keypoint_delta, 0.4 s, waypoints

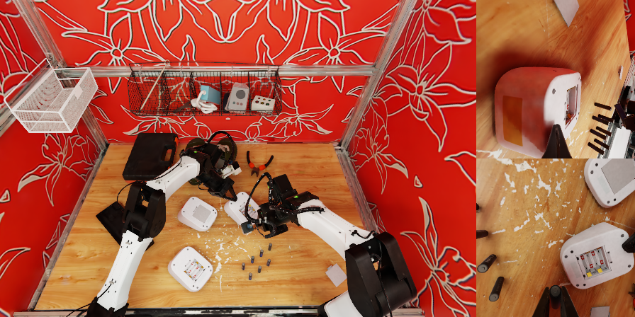R 76 777 394, -43 88 19, -35 -35 87, 9. L -13 807 517, 67 71 -21, 55 -67 -50, 0. Camera 873, 0 75 67, 100 0 0

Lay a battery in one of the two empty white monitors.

R448502527568508552566513531 L498519500492508498490507498
